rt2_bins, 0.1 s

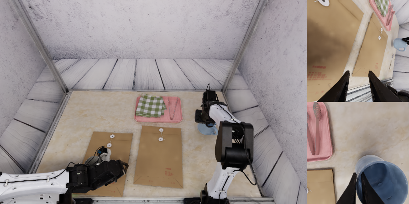R 419 -343 95, 39 -5 -92, -14 -99 -1, 9. L 147 74 94, 54 -41 -73, 25 -75 61, 40. Camera -149 -67 880, 67 0 -74, 0 -100 0

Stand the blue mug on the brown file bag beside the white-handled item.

0 120 136 128 128 129 135 255 134 132 129 133 126 127 139
